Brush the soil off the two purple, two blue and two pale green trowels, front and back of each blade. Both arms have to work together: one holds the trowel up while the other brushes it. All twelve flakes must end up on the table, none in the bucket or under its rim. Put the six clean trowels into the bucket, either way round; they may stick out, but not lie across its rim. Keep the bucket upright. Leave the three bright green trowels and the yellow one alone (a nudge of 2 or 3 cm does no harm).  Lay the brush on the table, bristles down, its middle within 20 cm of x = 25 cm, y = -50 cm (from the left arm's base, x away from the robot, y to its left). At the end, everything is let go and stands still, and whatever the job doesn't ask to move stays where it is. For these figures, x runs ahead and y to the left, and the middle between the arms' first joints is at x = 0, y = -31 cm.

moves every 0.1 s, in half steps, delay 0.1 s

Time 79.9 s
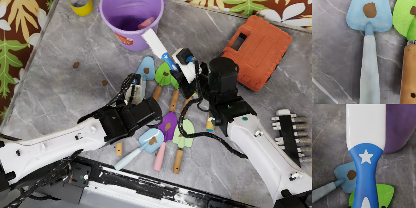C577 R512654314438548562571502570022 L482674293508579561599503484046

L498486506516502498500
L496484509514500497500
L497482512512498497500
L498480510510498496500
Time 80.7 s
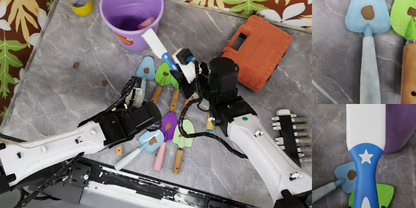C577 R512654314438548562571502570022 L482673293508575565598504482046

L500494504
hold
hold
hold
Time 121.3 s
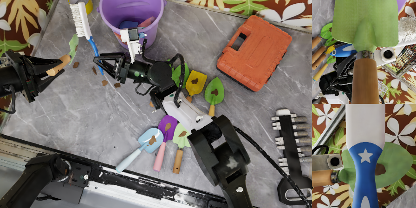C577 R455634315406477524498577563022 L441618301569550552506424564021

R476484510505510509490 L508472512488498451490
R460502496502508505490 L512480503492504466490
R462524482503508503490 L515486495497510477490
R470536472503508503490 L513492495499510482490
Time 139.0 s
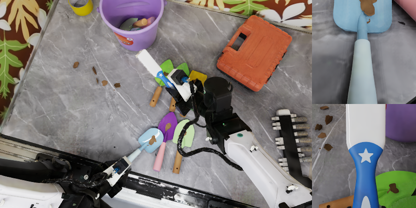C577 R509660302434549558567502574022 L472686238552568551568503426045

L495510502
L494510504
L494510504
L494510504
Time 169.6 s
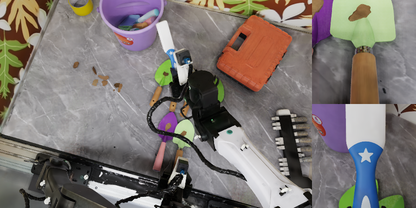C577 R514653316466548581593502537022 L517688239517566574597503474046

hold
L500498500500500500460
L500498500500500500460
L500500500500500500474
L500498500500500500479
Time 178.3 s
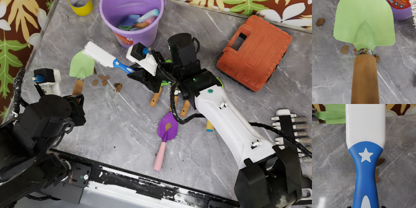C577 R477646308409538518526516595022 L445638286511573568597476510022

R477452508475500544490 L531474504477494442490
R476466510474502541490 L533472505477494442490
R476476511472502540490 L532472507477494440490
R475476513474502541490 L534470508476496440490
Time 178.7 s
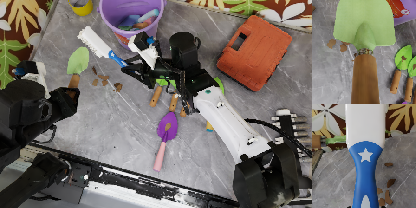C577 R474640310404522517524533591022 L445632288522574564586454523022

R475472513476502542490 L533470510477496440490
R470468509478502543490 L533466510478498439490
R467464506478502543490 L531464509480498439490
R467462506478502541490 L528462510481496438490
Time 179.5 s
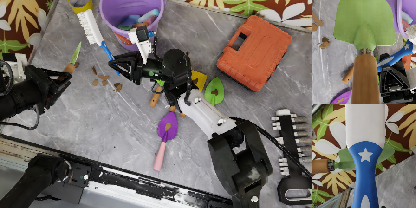C577 R465638314402494519510567574022 L443625295544569558547428551022

R466448514484510543490 L521452511486496435490
R465450511485510541490 L521452513486496435490
R470456514491510531490 L515452515486496435490
R477460514498508521490 L515450517488496436490
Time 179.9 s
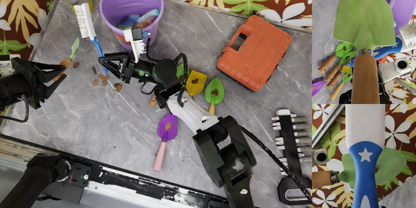C577 R458636315405481524501576565022 L442620298554561558521424561022

R484466517503508514490 L513450516488496436490
R486470518506508511490 L511450515488496436490
R473490508506508507490 L514460508492502451490
R458508495505506504490 L519472501497508466490
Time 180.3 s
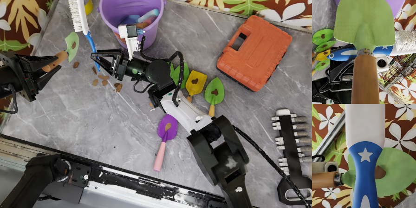C577 R454632317406475525497577564022 L440615302561551561495426567022

R459528478503506503490 L522482494499512476490
R468540469504506502490 L520486493501514481490
R486554461506508502490 L518490493502514486490
R494570448506504500490 L523490492504516486490
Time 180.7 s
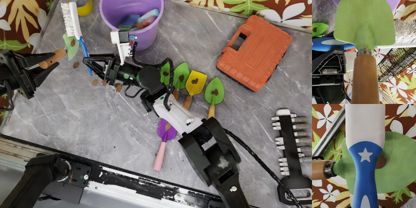C577 R449635314407474528497578563022 L439614302563548561488428569022

R493564449507500499490 L522488494507516488490
R495528476505496498490 L516480498512514492490
R496490500504494495490 L512472503516512494490
R498472514502492494490 L512472503517510496490
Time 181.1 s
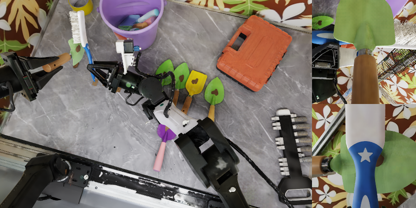C577 R451638312410471532498577564022 L441616301566548558487432572022

R493460521501490492490 L511478500512510497490
R489456521499490491490 L509488495505506498490
R478484500497492492490 L507498490
R470508479499492493490 L508506486491504496490
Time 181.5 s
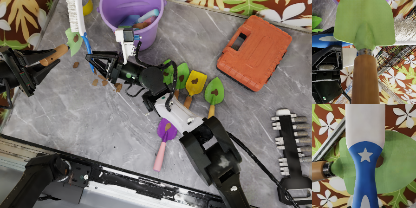C577 R451632317409471531498575566022 L441612304568542561489424564022

R469538454498492495490 L506510485489502495490
R469556439498494495490 L506508485489502495490
R471574425498492495490 L508508486491502496490
R472580417500492494490 L508502492
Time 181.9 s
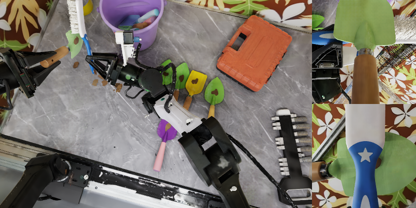C577 R451635315410471532499576565022 L441613302568544559488427568022

R499552435502486490490 L504496506
R528524453504480486490 L500494515506502500490
R536500467505478487490 L499494519508502501490
R548452483510480491490 L495504522
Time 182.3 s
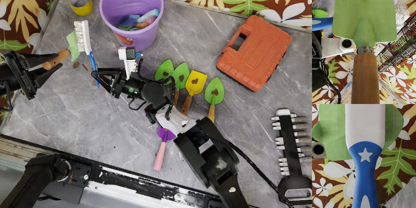C577 R452646308408477531500579561022 L442613302570543557488428568022

R547418487513484495490 L492512523
R547410492511486494490 L485516524498492506490
R540418493510488496490 L480522526497488507490
R532436496508490497490 L478524527496486509490
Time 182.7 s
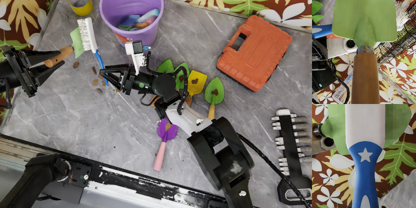C577 R459640308405480523499578563022 L444611302575538554489426567022

R526452496506492496490 L476526527493484510490
R523458501503496497490 L476530527493484510490
R523450501507498499490 L474530526492484509490
R522440500511498500490 L474530526493484510490
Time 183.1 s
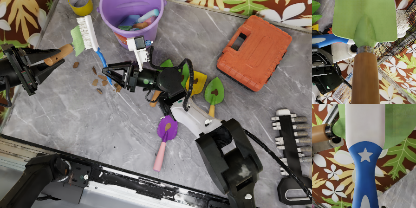C577 R461638308403484518498579561022 L444611303575537554489426566022

R522438500510498502490 L475530524491484511490
R521438502512498503490 L475530524493484512490
R521436502512498503490 L474530526493482512490
R518438503512500503490 L475528524493482510490
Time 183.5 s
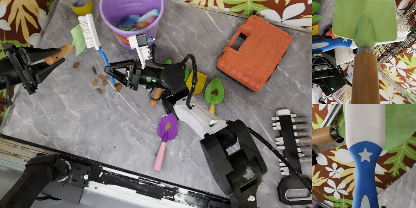C577 R463636308402485517498580560022 L444611304575537554490426566022

R515438500514502504490 L475528522493482510490
R512440498513502505490 L474530521491482511490
R509444499515502506490 L474530521489482511490
R509446499515502506490 L474532520489482511490
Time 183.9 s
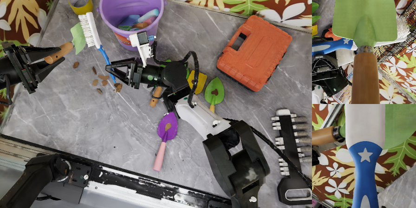C577 R464635309402486516499580560022 L444611304575537554490425565022

R509446499515502506490 L474530520491482511490
R509450499513502505490 L476526516492484509490
R509462499511502505490 L482522512492486508490
R504482500508502501490 L488518508493490506490
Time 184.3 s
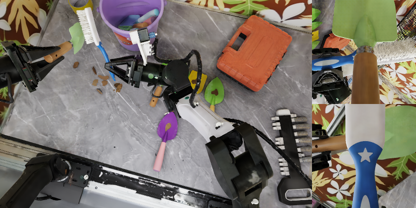C577 R465630309403484516497578563022 L443612306572540556490426566022

L492514503495494502490
R499508502 L496510500
R499508502 L498508499
R499508502
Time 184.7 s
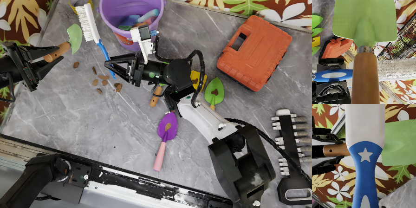C577 R465628308403483516497576565022 L441614306570543558489427567022

R499508502
R499508502
R499508502
R499508502
R500506500
R500506500
R500506500 L503498499
R499506502 L503498499
R500506500 L503496499
R499506502
R500506500
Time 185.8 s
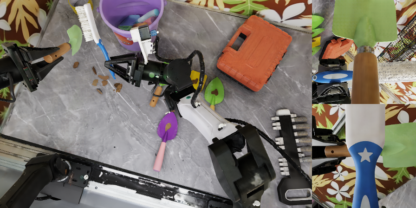C577 R465628308403483516497575566022 L441615306570543558488428568022

R500506500
R500506500
R500506500
R513516499500506489490 L512484523496496505490
R529528497504514480490 L524472547491490511490
R536530496504518476490 L528462557490488513490
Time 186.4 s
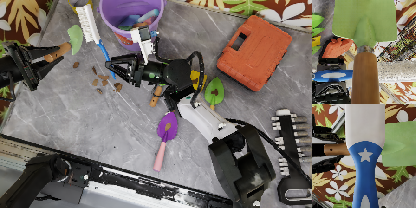C577 R466630308403485517500576566022 L442614308570544557489429569022

R543512496509522473490 L528456562491486511490
R543500496516522472490 L526458563486484507490
R541504496514522471490 L524464560485484505490
R543516496513522469490 L529466560484488502490
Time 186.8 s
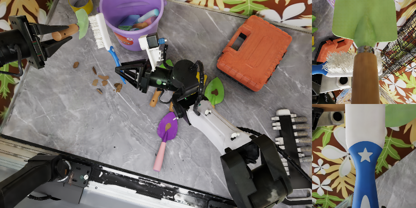C577 R472635307403497526516573567022 L449607318568549555491431572022

R545528497510524465490 L532468557483490499490
R543528496509522469490 L533468555484492497490
R544528495510522467490 L539474556483494495490
R546526493511522468490 L541480557481494494490
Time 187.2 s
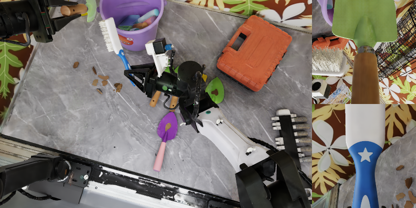C577 R478639307407510536533565568022 L455601328568552552489436577022

R544522493511520468490 L540484554483496495490
R548522494511522468490 L543498557480496496490
R550522495512522466490 L544508560477496497490
R546522493509522469490 L542514555477496497490
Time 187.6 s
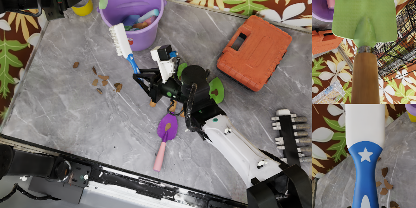C577 R484644306414522546550555567022 L463599338570553548488443581022

R549522492510522467490 L538534553476496501490
R551524493510522467490 L534548549473496502490
R547522492509520469490 L531550544477496503490
R547522492511520470490 L527564540475496507490
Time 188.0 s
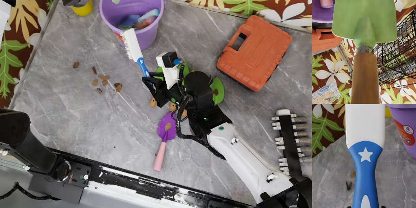C577 R491649306424533556565543563022 L470603348572556541488452587022

R548522490511522468490 L522572535476496510490
R545520491511520470490 L517568531480496511490
R549516492511522468490 L512578527479494513490
R547516492511522468490 L510584524480494516490
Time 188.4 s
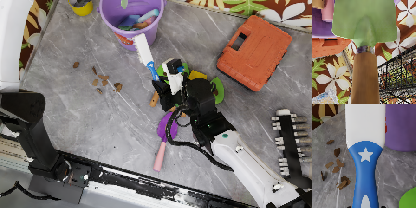C577 R499654305436541565577529557022 L473614355570562535489461591021

R542516487511520470490 L509580521483494515490
R542518487511520470490 L506584522484494517490
R546518489511522468490 L503586523484492517490
R543514490511520470490 L502584520486494518490
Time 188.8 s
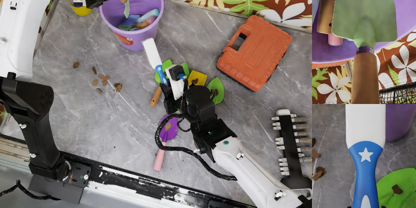C577 R506659304450547573586514549022 L475626358566569530490468594021

R529502493509514480490 L501586518486494518490
R517492496507508490490 L499586517487494521490
R506488496506504496490 L499572513490494519490
R502486494 L498562510491494516490
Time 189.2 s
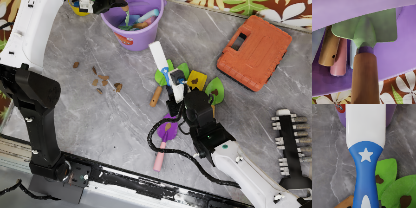C577 R510661304461550577590503544022 L475638361561575526490474596021

R499486493 L498538504495496513521
R497484492 L499532497493496510521
R496486494 L500530496492498509519
R497492497 L499528497492498508500
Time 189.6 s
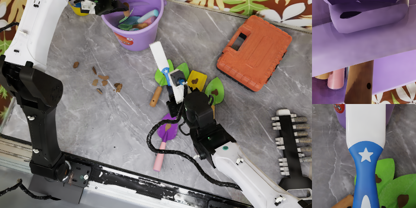C577 R510660304462549578590502543022 L475641362559576527490474596041

L497528497492498508500
L498524495492498508500
L498520495494498508500
L505494474499506513505
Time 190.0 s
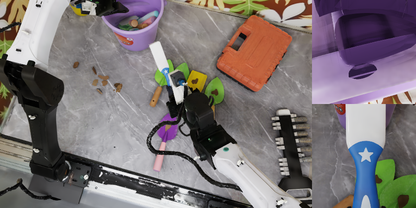C577 R510660303461549578590501543022 L475643362557578526490475596042

L511466455506514516505
L510450450511518515500
L510436435516522518500
L505416426522524520500
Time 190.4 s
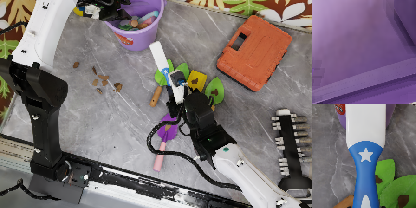C577 R510660303461549578590501543022 L477645357552583521498477597046

L504412428523522518500
L505422422525526519500
L503446416523528523500
L499466430517522520500
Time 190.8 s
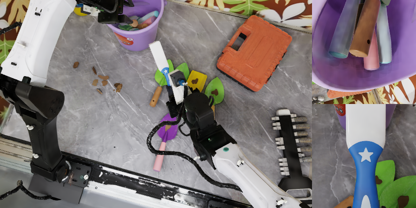C577 R510660303461548579590502543022 L480635346548585522513468594046

L503468432522524520500
L503470427527526522500
L499472441525522517500
L503470441531524515500
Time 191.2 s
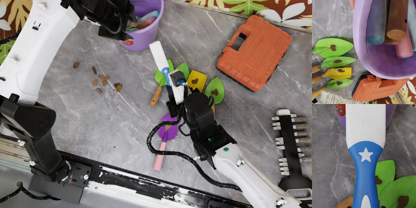C577 R510660303461548579590502543022 L482635333540590519530467590046

L504474443534526517500
L501482452529522514500
L508484449531524513500
L507490448533524514500
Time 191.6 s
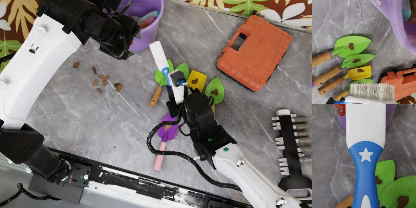C577 R510660303461548579590502543022 L484636322535591522545463581046

L501494452531520515500
L506492450533522514500
L506496450536522513500
L502500455532520511500
